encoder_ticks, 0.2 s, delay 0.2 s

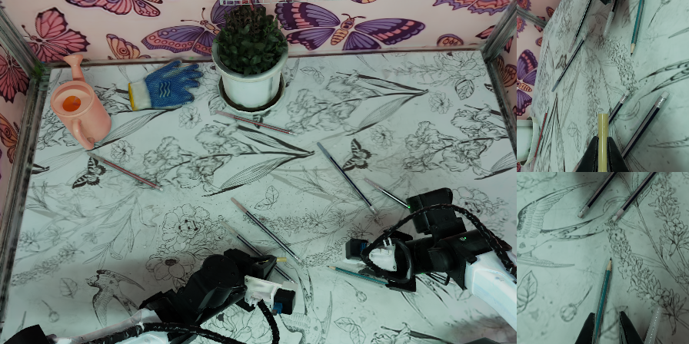R joints 14 72 35 -38 -32 -64, 197 -163 65, 8 57 -82, 99 -13 1, 22. L joints -52 80 20 28 2 58, 212 17 70, 49 -70 -52, -71 3 -70, 8. Camera 21 38 893, 42 -1 -91, -5 -100 -1
2208,2867,2451,1612,1687,1317,22,1452,2958,2279,2369,2068,2710,8

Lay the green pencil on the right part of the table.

2147,2803,2392,1612,1692,1339,26,1452,2958,2279,2369,2068,2710,0
